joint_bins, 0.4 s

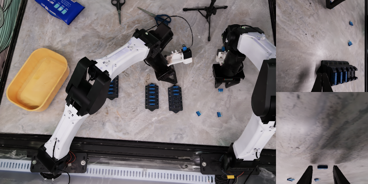R joints 0 116 77 -69 0 0, 293 -303 19, -28 0 -96, 0 -100 0, 33. L joints -41 143 117 -57 44 28, 305 -118 35, -37 -59 -72, -84 -12 53, 0. Camera -2 -5 845, 31 3 -95, 1 -100 -3

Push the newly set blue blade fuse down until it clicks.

128 128 128 128 128 128 96 128 130 128 128 128 128 0
